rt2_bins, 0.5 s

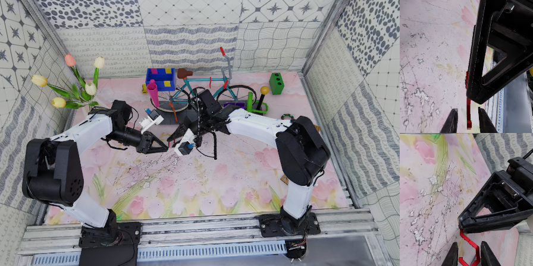R 271 81 157, -15 84 -52, 49 52 70, 21. L 257 117 142, -15 -85 -50, -66 -29 69, 20. Camera -117 2 858, 51 -2 -86, -5 -100 -1

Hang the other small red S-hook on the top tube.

0 128 128 128 128 128 128 255 128 128 128 128 128 128 255
